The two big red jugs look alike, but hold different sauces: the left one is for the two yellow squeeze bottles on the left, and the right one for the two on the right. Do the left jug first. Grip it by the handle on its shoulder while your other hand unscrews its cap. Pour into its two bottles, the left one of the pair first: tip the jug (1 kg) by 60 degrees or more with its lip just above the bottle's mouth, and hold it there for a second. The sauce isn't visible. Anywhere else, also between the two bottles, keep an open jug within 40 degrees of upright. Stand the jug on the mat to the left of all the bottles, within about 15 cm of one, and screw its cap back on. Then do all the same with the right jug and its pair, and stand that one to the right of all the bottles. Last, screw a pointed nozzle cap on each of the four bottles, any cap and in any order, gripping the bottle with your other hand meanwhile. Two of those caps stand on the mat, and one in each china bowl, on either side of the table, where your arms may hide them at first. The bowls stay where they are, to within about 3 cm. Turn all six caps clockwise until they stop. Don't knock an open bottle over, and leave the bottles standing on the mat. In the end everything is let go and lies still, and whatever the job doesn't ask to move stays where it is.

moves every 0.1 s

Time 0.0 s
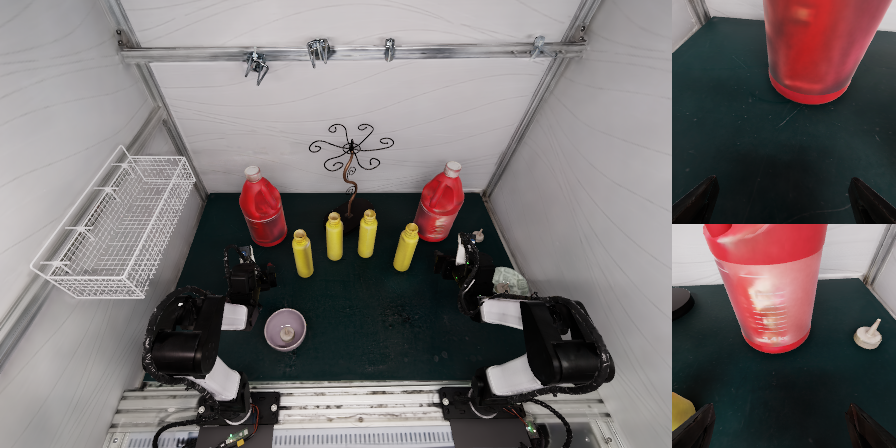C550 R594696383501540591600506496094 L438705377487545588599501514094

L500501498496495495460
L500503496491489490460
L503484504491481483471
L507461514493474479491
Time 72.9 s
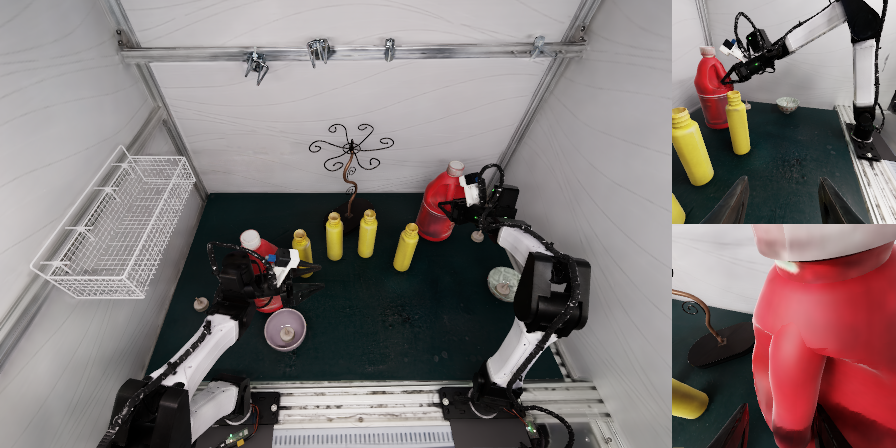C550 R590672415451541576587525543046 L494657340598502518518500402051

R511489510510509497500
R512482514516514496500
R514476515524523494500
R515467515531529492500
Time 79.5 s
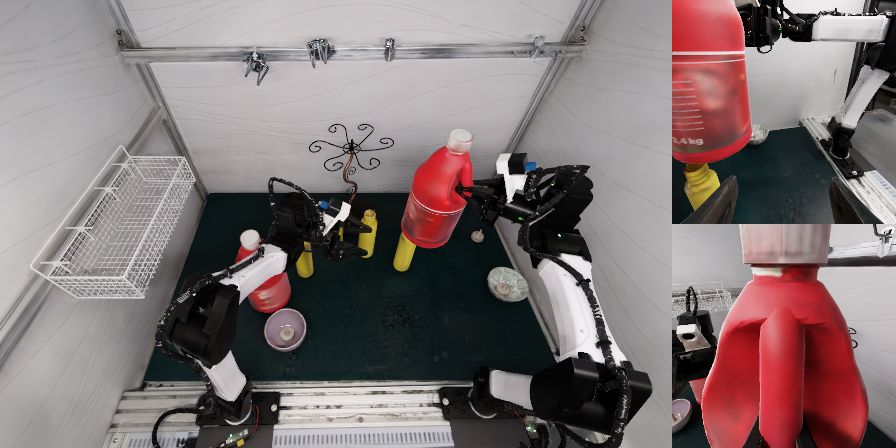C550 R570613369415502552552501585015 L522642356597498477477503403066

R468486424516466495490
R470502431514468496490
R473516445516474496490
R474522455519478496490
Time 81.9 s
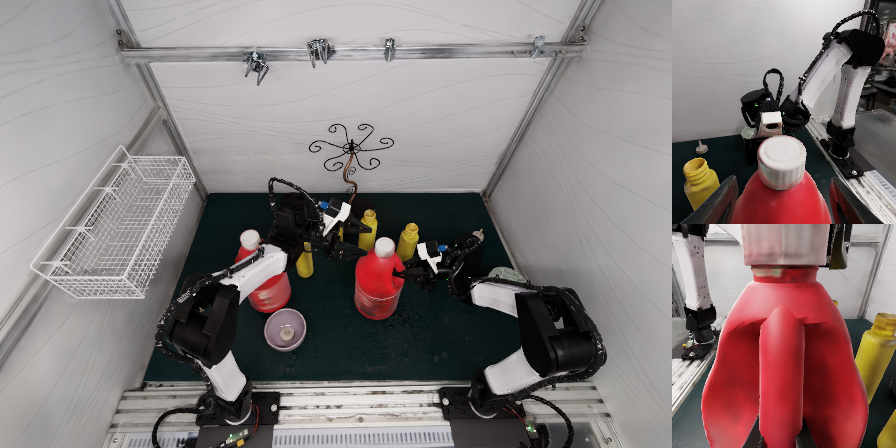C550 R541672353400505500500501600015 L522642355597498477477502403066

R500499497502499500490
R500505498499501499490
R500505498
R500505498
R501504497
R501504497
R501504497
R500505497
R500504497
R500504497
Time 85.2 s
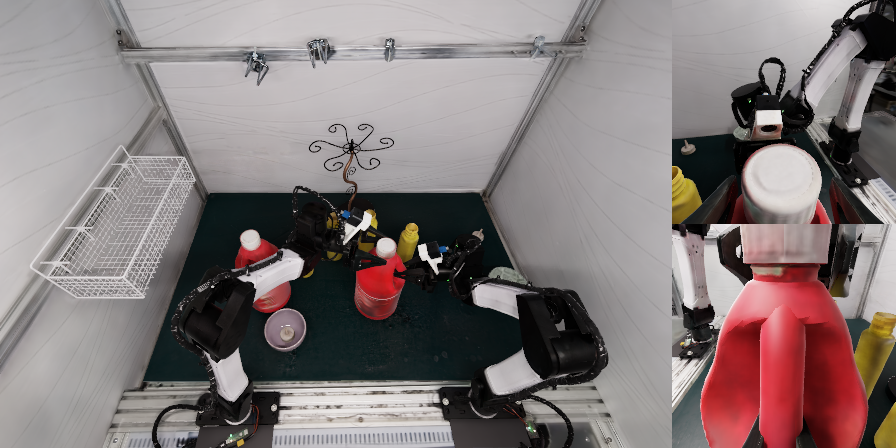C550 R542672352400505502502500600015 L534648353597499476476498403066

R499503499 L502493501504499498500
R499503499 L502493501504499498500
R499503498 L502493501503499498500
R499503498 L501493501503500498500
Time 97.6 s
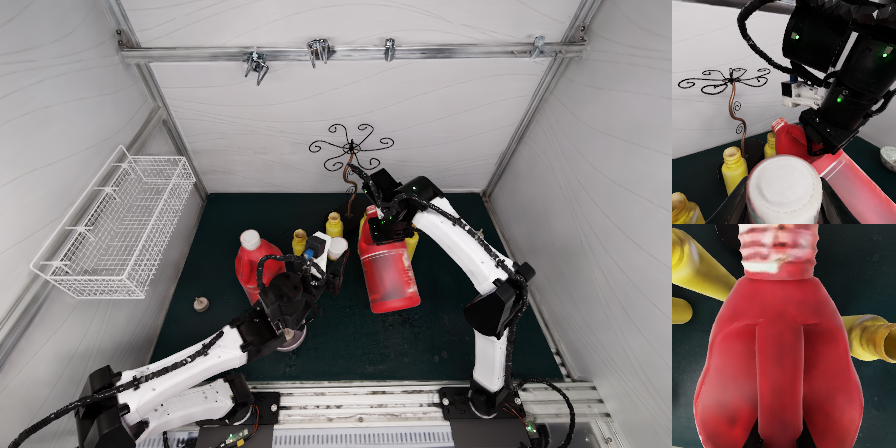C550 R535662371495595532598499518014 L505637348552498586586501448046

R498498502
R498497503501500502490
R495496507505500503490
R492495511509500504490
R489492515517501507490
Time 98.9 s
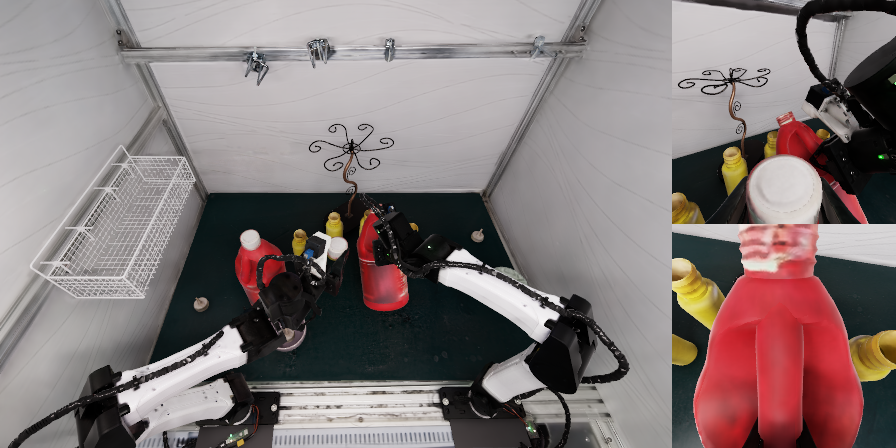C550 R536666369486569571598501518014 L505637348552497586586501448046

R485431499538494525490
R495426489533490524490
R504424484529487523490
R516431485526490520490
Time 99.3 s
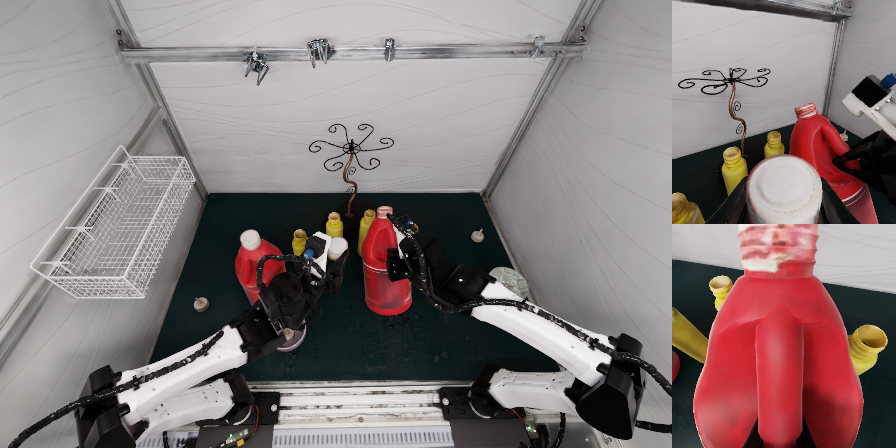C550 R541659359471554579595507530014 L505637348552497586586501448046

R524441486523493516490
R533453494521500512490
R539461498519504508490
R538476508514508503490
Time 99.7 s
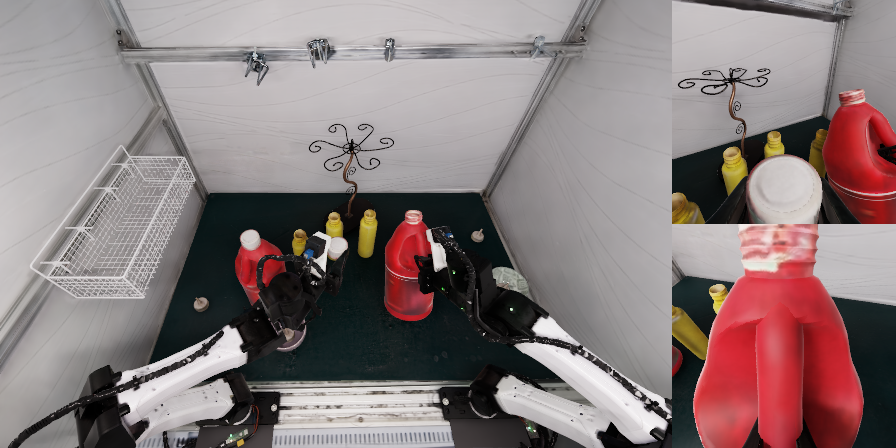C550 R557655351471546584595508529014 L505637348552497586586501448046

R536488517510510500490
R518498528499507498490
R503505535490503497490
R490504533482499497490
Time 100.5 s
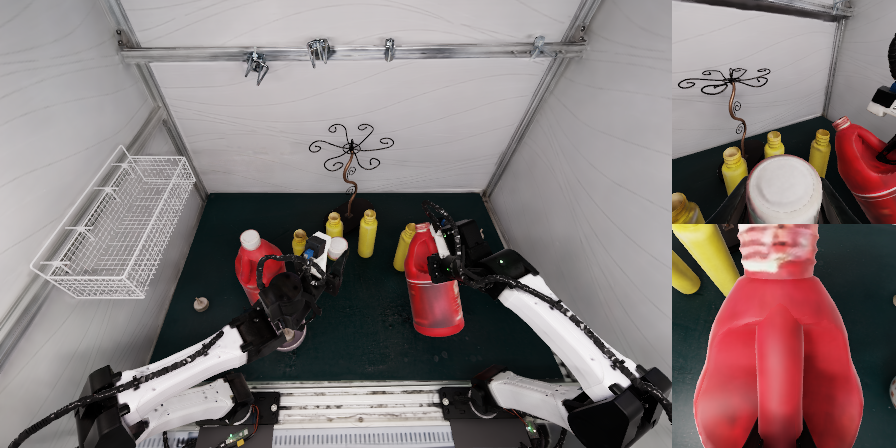C550 R567667355489581558598499520014 L505637348552497586586501448046

R495493503473498496490
R496497502475499496490
R496499502478498497490
R495499503486498498490
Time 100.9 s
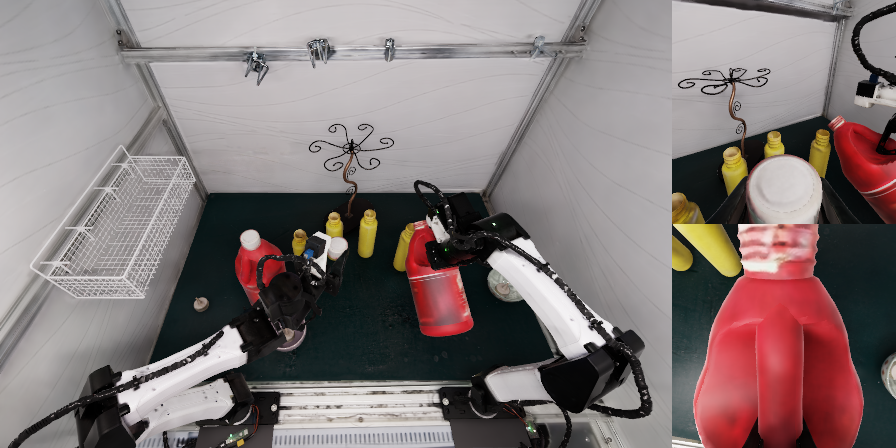C550 R567662356494592538598499519014 L505637348552497586586501448046

R494497505491498499490
R495500505494499500490
R495502506495499500490
R494506507496499500490
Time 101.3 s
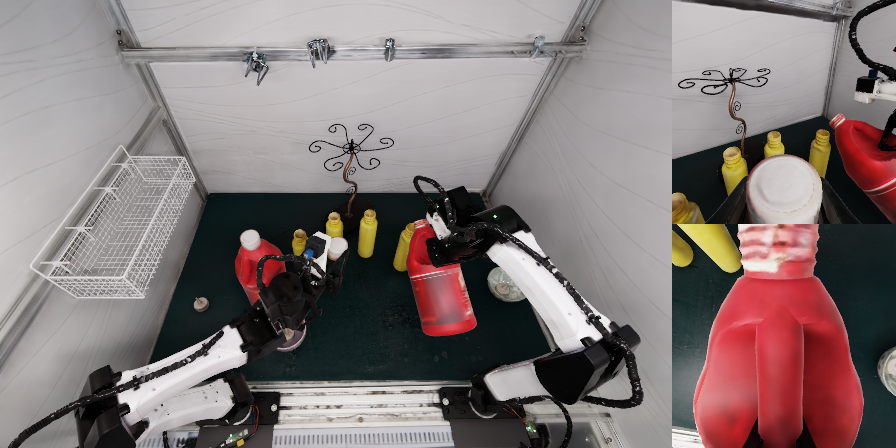C550 R567660356494593536598499519014 L505637348552497586586501448046

R494507507495499500490
R494507508496499501490
R494506508496499501490
R494506507497499501490
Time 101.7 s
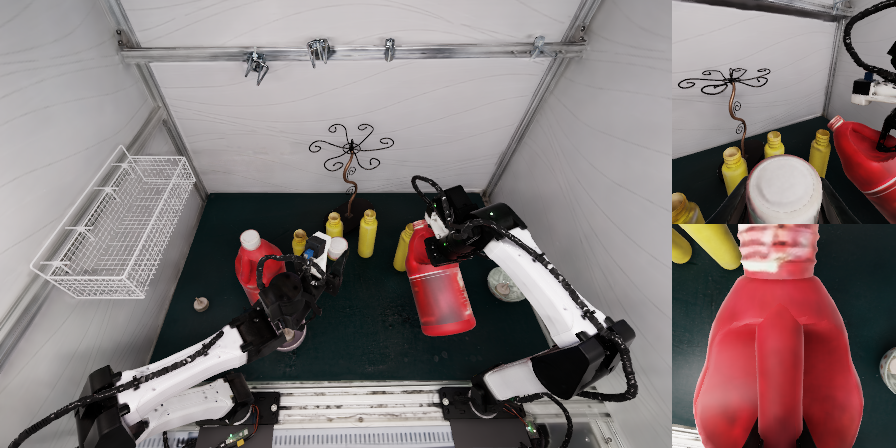C550 R567661357494594533598499520014 L505637348552497586586501448046

R496503505
R498500502
R499499501
hold
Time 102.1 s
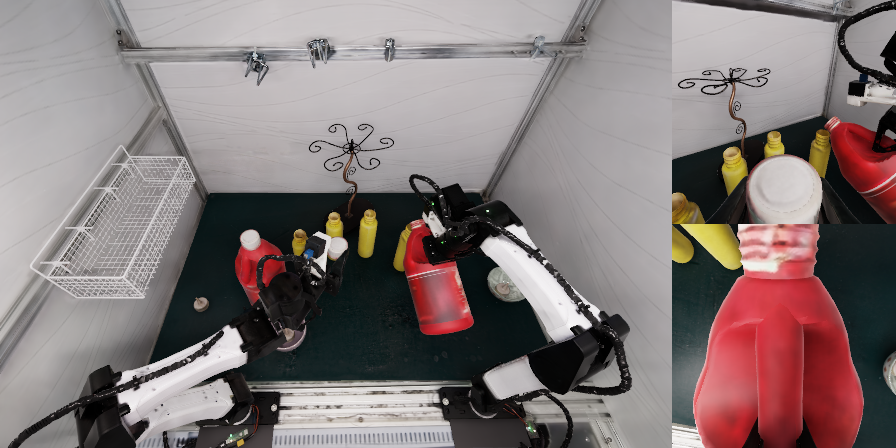C550 R566662357493595532598500520014 L505637348552497586586501448046

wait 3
R501501499499500499490
hold
hold
R500500501
R500500502501500500490
R498498507506500501490
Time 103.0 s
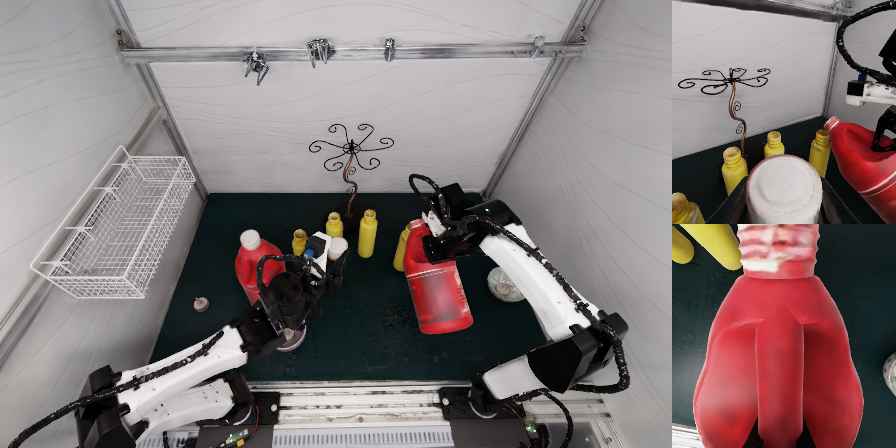C550 R566662358493595532598500520014 L505637348552497586586501448046

R496496512512500503490 L500499500
R494492518523501506490 L509499498500502500500
R493488521533501508490 L519498496500504500500
R495479519540502510490 L542497494499508500500
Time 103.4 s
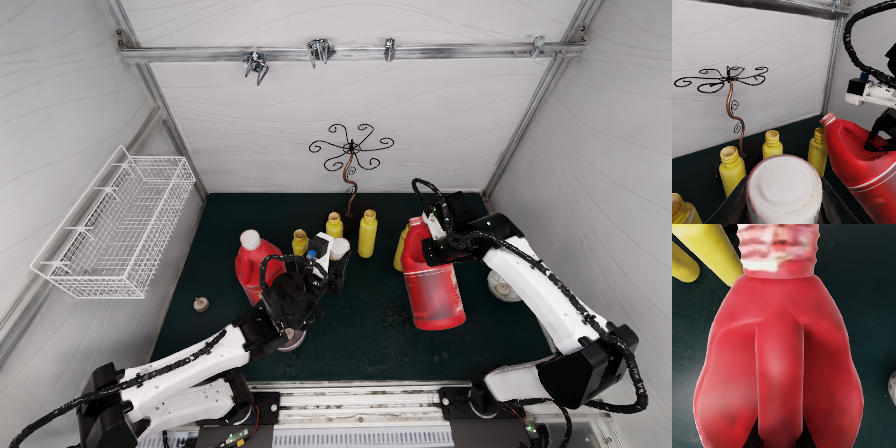C550 R565664360490589545598501521014 L507639348553499585585502447046

R494469522545503512490 L560494492499512500500
R493459521548503513490 L571487491500513498500
R493450521550503514490 L573483490501512497500
R507441521550505513490 L574482490502511495500
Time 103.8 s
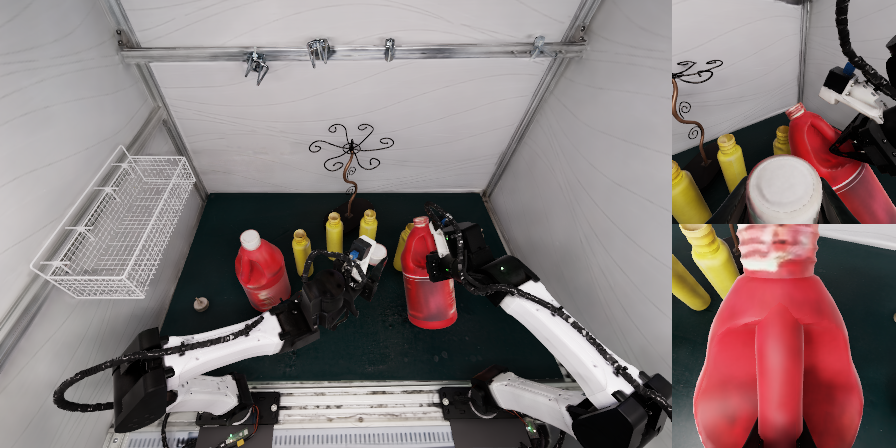C550 R566665357484572568598501522014 L530641345564503577577504436046

R522432521550507512490 L575482490502510494500
R534421523552506512490 L574484493502509494500
R540412523555505512490 L574485494502508494500
R532409518556496510490 L565486502502506494500
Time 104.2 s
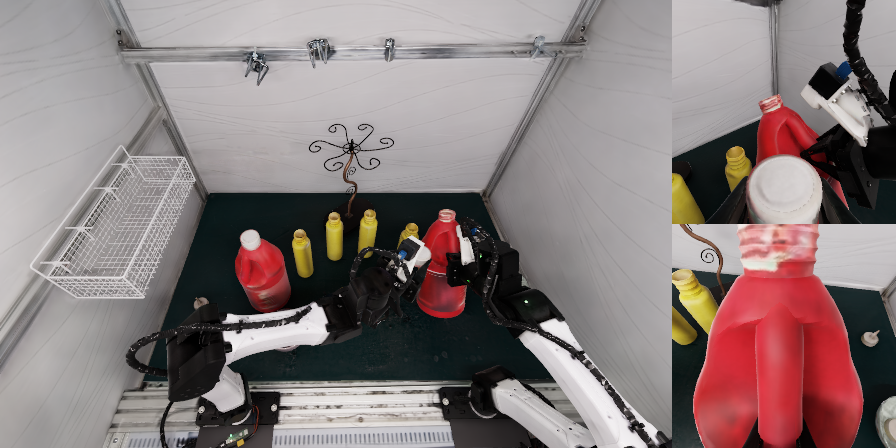C550 R580660358488551585599501513014 L554640344571501570570503429046

R521407512558487507490 L556488507502505495500
R506415506554477502490 L538490511501502496500
R494422500551469497490 L525490511501501496500
R483433495547463493490 L513490507501501497500
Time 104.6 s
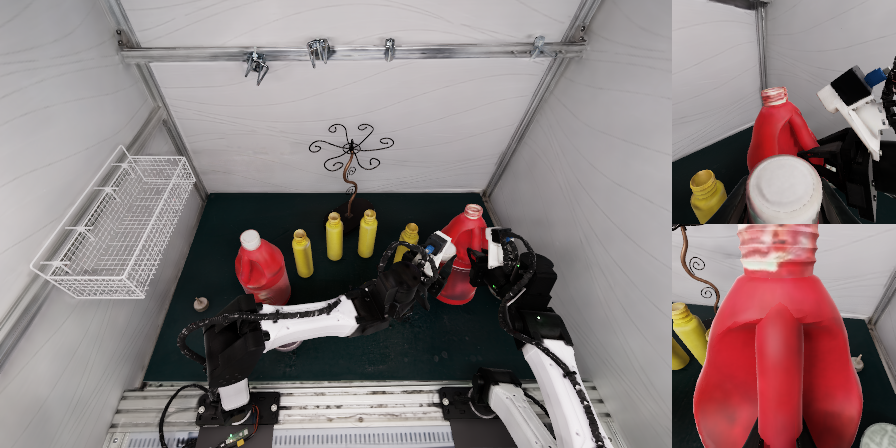C550 R591657359480532593598505520014 L566639347573499568568502427046

R477442490544460490490 L507491504
R474452487541458489490 L505493503
R475462485537457488490 L505494502
R479479486533462489490 L505493501
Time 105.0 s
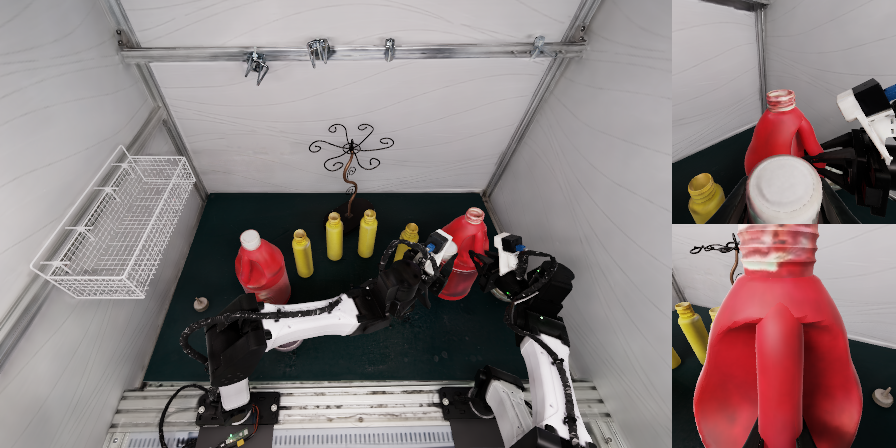C550 R591659359455518588589504545014 L566639347573499568568502427046

R483495486529466489490 L504493501
R485501489525476490490 L504495501
R488502492521484491490 L502498501
R488494492520489491490
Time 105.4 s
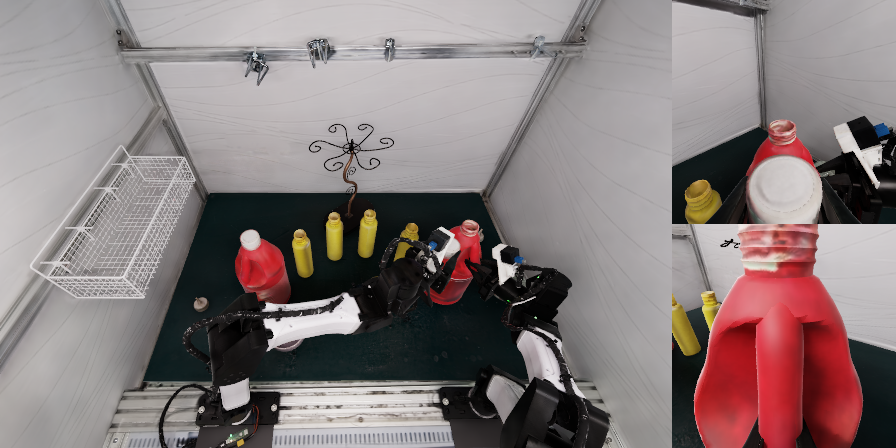C550 R591668358443513581582504557014 L567637347573497568568501426046

R489489493520490491490
R490489493518491492490
R490492494515492493490
R490493493513493494490
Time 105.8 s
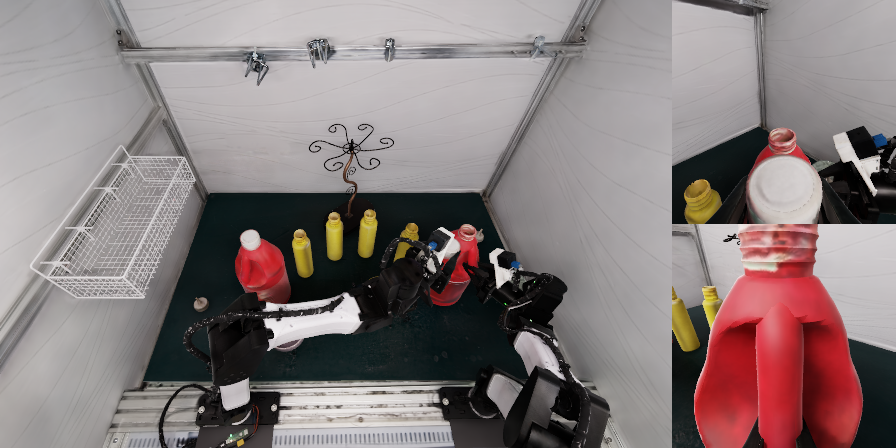C550 R591672358442512581582503558014 L567637348574497568568501426046

R491492493511493495490
R491492494510493496490
R492495494508494497490
R492502493504495499490
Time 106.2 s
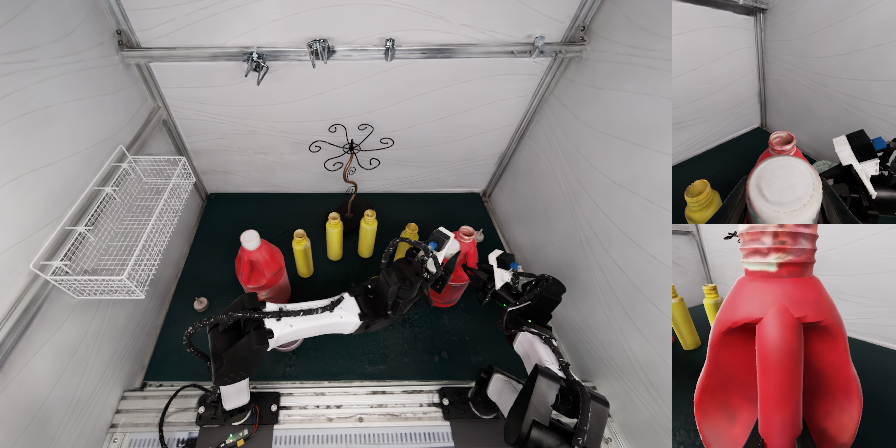C550 R591672358442512581581503558014 L567637348573497568568501426046

R493510493500496501490
R494507494501497501490
R496504495501498500490
R496504495
R496504495
R496504495
R496504495
R496504495
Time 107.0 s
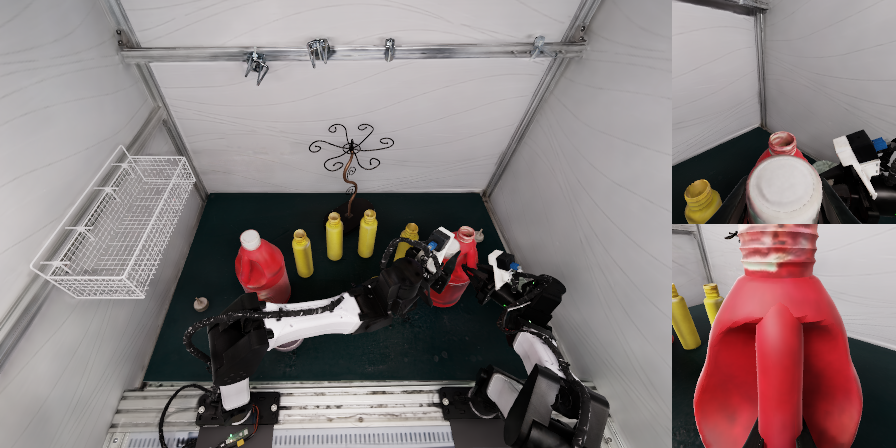C550 R591672358442512581581502558014 L567637348573497568568501426046

R496504495
R496503496
R497503498
R497503498
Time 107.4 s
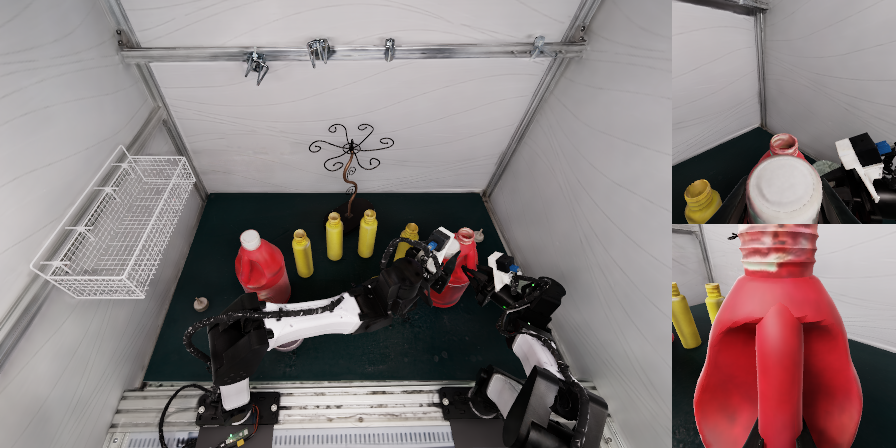C550 R590673357442511580581500559014 L567637348573497568568501426046

R497503499
R497503499
R498503499
R499503499
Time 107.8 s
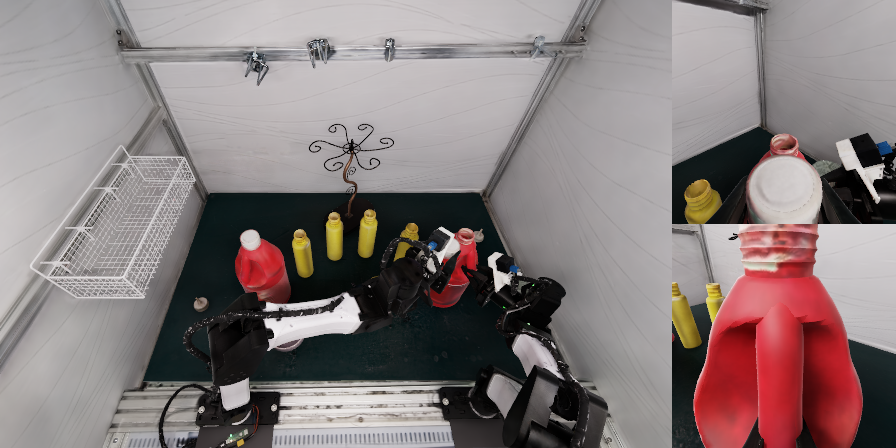C550 R590673357441510580581500559014 L567637348573497568568501426046

R499503499
R499503499
R499503499
R499502499
R499502499
R499503499
R499502499
R499502499
R499502499 L508498506499500501500
R499502500 L515495512499501503500
R499502500 L528495524
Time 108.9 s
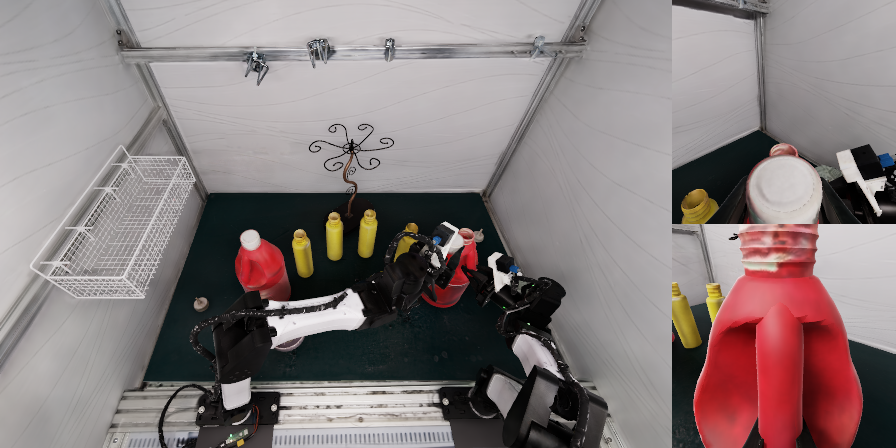C550 R590673357441510580581500559014 L569635349573496568568501427046

R499502500 L536501532499501503500
R499502500 L540512535498501503500
R499502500 L539521533498501503500
R499502500 L531526524498501503500
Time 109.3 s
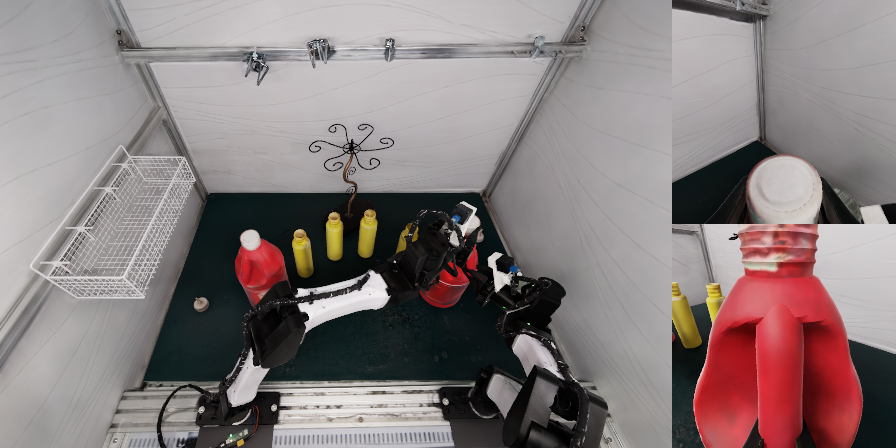C550 R590673357441510580581500559014 L582633362573495568568500427046

R500502500 L523524517
R500502500 L512520507499501501500
R500502500 L505514501
R500502500 L500511497
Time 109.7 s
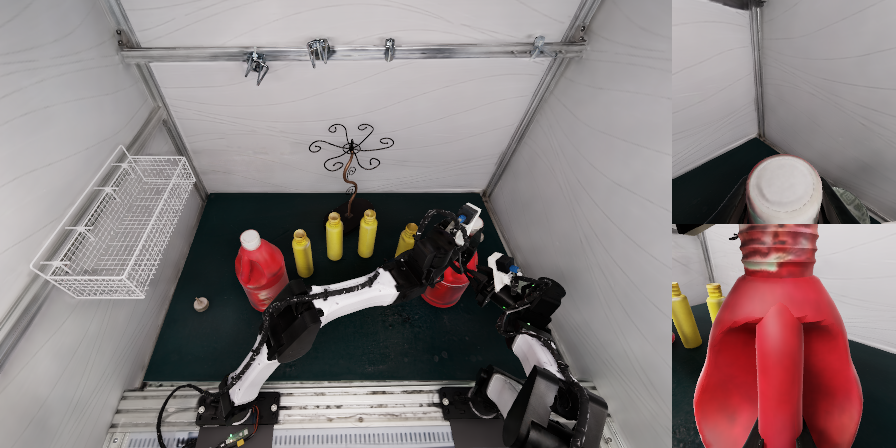C550 R590673357441510580581500559014 L586638365573496568568501427046

L498512494
L497515493
L496512491
L496512491
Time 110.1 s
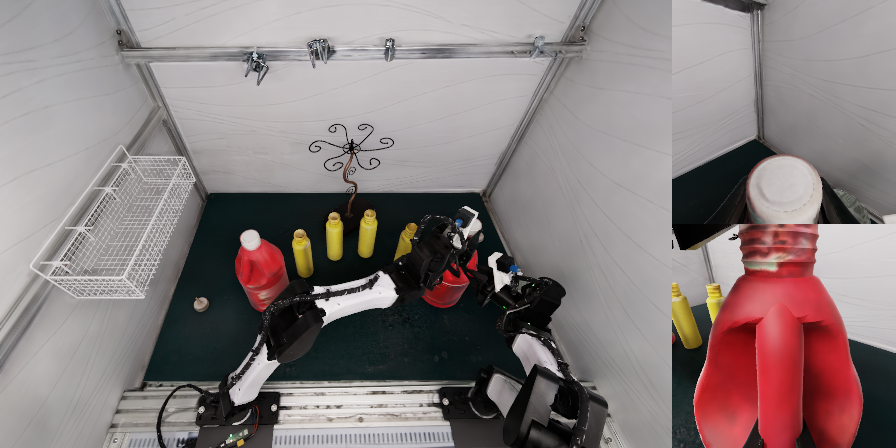C550 R590673357441510580581501559014 L586640365573494568568500427046

L496514492498501503500
L498516496498500504500
L500516499498500503500
L500510498
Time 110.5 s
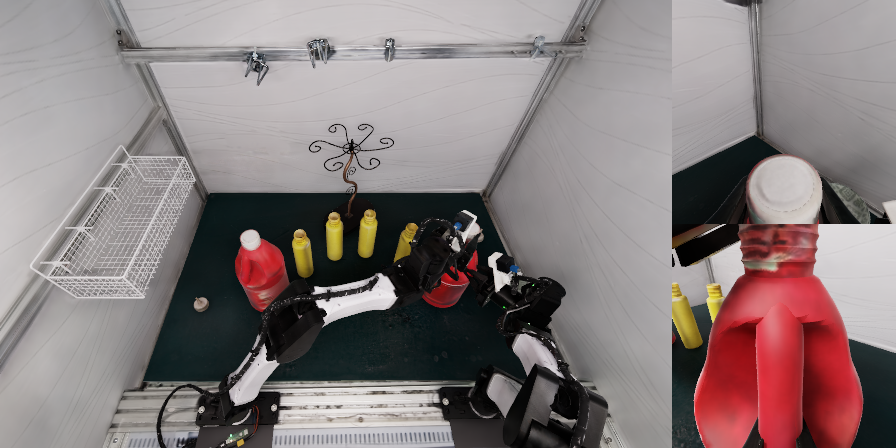C550 R590673357441510580581501559014 L585643364574496567568501426046

L500510497
L500510497
L500510497
L500510497
L500510497
L500508497
L500504498
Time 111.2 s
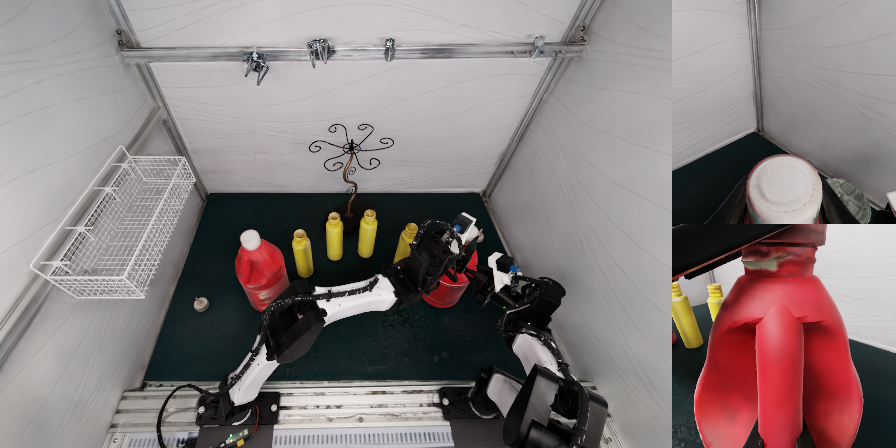C550 R590673357441510580580501559014 L585645364574497567567501426046

hold
hold
hold
R500501500 L501528500496500508500
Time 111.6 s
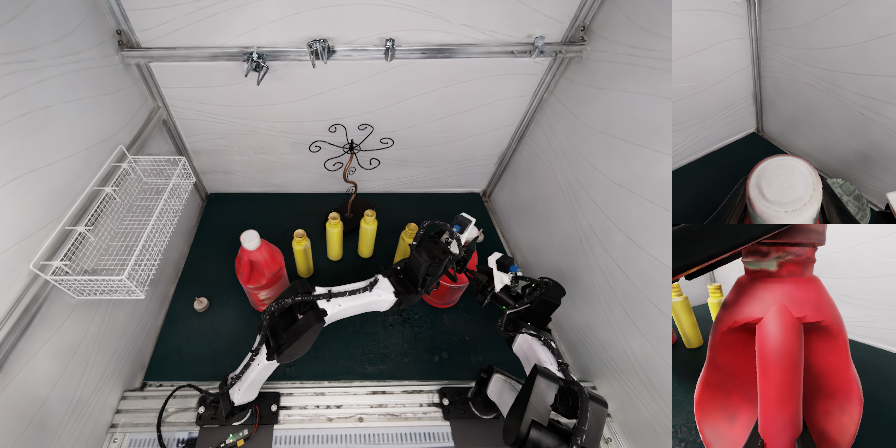C550 R590673357441510580580501559014 L585645364574497567567501426046

L503557500492501517500
R499500499500500500490 L505557497492507516500
R499501499500498500490 L507557494492513516500
R499501499500496500490 L508558490491524515500
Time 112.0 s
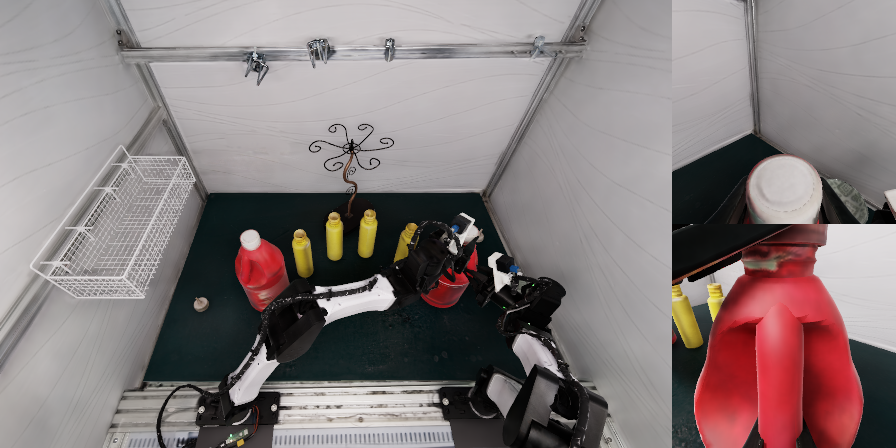C550 R590673357441511580580501559014 L586645364577496564564500423046

R499501499500494500490 L509559485489534515500
R498500498501492500490 L507558484488539516500
R498500498501492500490 L506557482488541515500
R498500498501492499490 L504555482487542515500
